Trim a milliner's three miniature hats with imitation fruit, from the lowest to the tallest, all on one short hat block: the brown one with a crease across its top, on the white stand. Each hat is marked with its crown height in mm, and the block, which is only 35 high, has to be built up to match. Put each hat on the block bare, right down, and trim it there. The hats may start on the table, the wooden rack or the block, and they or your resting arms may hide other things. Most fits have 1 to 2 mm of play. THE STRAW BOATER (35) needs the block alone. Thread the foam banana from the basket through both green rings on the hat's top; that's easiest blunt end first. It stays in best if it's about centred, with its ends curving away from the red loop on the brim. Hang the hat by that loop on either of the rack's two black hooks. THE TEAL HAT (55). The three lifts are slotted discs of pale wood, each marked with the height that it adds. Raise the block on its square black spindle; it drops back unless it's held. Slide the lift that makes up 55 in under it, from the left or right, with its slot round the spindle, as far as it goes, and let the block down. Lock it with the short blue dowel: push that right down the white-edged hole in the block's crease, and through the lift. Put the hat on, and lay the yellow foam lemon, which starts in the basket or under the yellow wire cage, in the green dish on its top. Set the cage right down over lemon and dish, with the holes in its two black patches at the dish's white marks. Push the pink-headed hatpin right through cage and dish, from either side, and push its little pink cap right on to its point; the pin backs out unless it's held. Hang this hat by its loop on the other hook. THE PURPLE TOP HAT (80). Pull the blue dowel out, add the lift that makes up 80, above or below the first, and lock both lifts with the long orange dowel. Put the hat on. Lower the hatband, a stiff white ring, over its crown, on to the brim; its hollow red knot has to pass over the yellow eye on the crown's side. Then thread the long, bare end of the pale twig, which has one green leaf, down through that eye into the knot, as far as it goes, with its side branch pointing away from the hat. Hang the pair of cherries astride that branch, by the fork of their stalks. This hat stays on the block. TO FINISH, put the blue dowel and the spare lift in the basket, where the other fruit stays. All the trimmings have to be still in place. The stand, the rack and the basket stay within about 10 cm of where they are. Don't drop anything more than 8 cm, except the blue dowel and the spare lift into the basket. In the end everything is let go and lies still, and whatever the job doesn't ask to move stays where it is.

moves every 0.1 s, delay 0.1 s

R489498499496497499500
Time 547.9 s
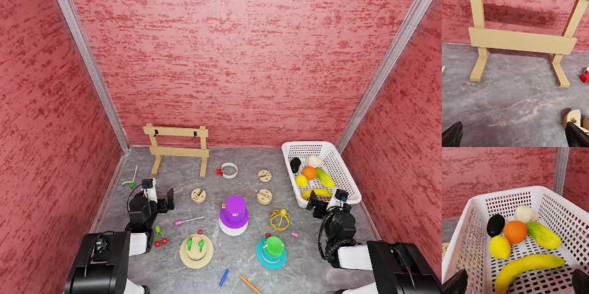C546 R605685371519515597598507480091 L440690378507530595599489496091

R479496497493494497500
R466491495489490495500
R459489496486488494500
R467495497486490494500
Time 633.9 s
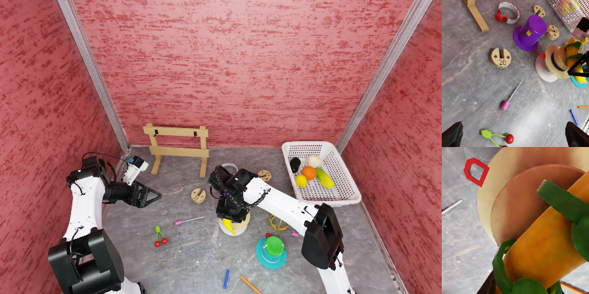C546 R509691348489599503597511478035 L442665359566565538573459445091

R498499500
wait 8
R499487498501500502500 L514502497499502504500
R500476496502500503500 L528504495498504507500
R502468495503500503500 L540506492497506510500
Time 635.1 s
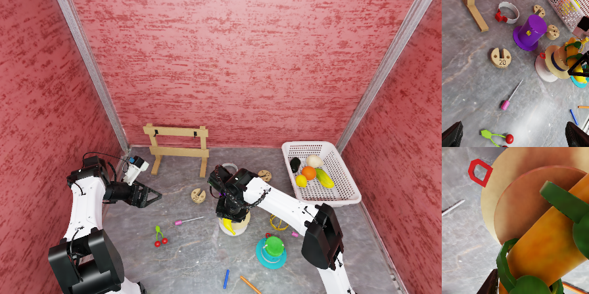C546 R509691348488599504597512478035 L443665359565566537572460444091

R505463492503500503500 L542507492497505512500
R508459490503500503500 L538510494497503513500
R509464489 L523510498498500511500
R513470487502500501500 L522510499498499511500
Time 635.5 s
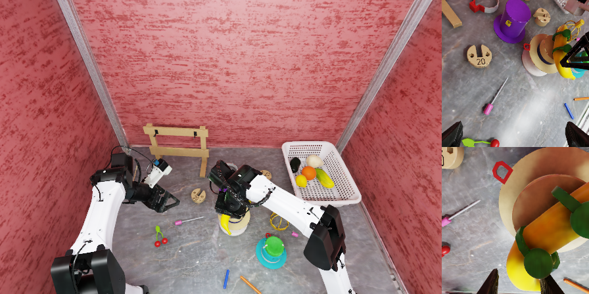C546 R507683349484598508596518479035 L459666355562573528569466436091

R517477485502499500500 L525510499498500512500
R520480484502498499500 L534511497498502513500
R518485485 L525508499499500511500
R522487485503497498500 L522508500499499511500
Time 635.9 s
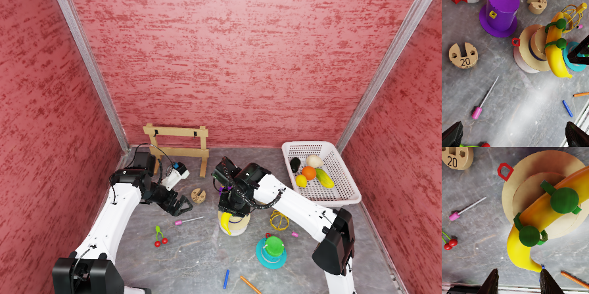C546 R509677347481598511596521479035 L471668352556580522568471433091

R527490483505495498500 L525508500500499512500
R532489481507494498500 L534508499500501513500
R525486486507494500500 L526505502501500511500
R526484487509494501500 L524505507501499511500
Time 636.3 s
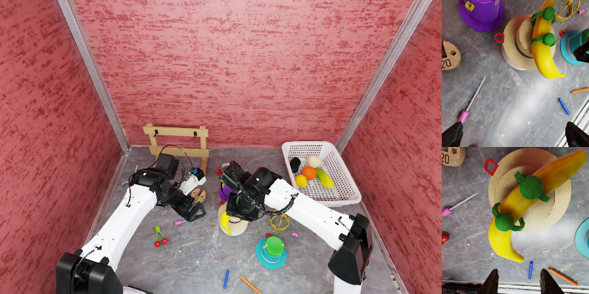C546 R516676343482597514596521483035 L481671348549586517566476429091

R531486486510493500500 L527505509501499512500
R539488482511492499500 L536507506501501513500
R531487487509493500500 L528506505501500511500
R530486488511492500500 L524509507500500512500
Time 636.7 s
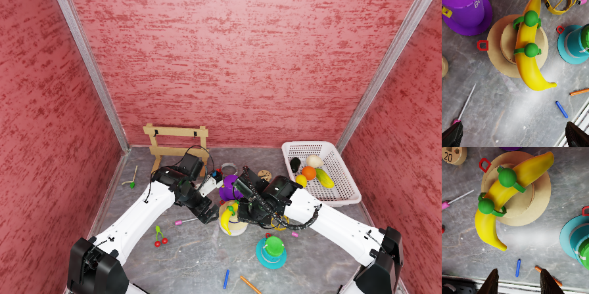C546 R525671338478595523597524492035 L494673347540591513563483425091

R533489488511492500500 L526511510500501514500
R541491484512491499500 L534514512499503516500
R539488486511492499500 L534519513499505517500
R531488489510493499500 L525521515499503517500
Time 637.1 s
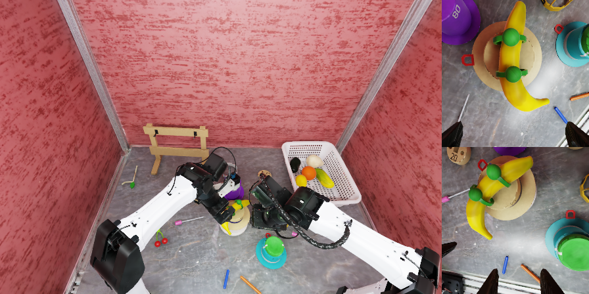C546 R535667334474591531596527501035 L506676349530595509560489421091

R523494492508494498500 L516519516499502516500
R520500493505495497500 L511516514500502514500
R516502494503497498500 L506511510500501510500
R512501496502498498500 L503510508500501509500
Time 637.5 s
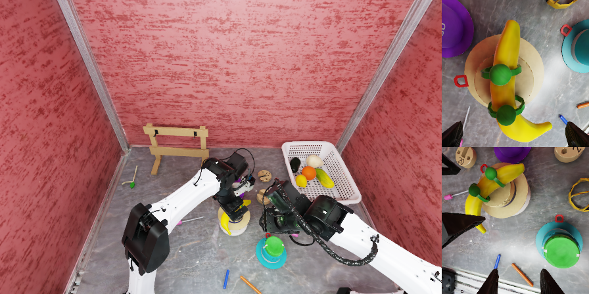C546 R539665333472589536596527507035 L512681353520598507558494419091

R509502496 L502510509500501508500
R507503497 L503511510501502508500
R507503496 L503512509500503508500
R507503496 L503511508500503508500
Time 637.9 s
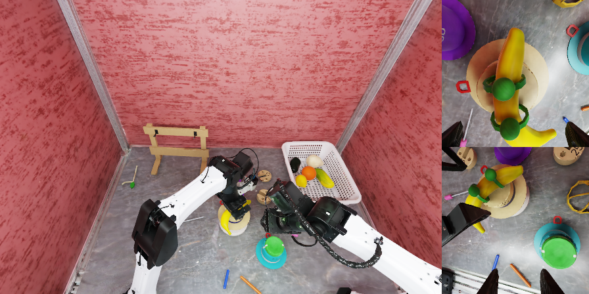C546 R540665333472589537596527509035 L513682355515599506558496418091

R507502496 L503510509501503507500
R505501497 L503510508501503507500
R504501498 L501509506501502506500
R502502499 L501508505501502505500
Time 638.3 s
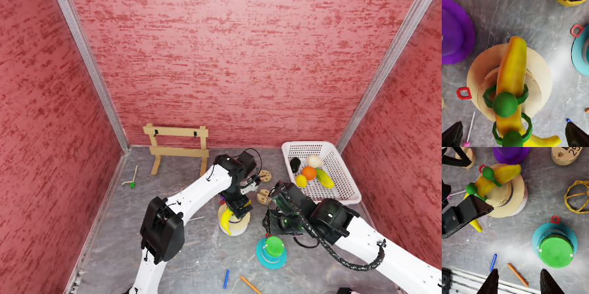C546 R541665332472588538596526509035 L515684357512599504556497417091

R502502499 L499507503501501505500
R501502499 L500505503501501504500
L500505503501501504500
L500505503501501503500
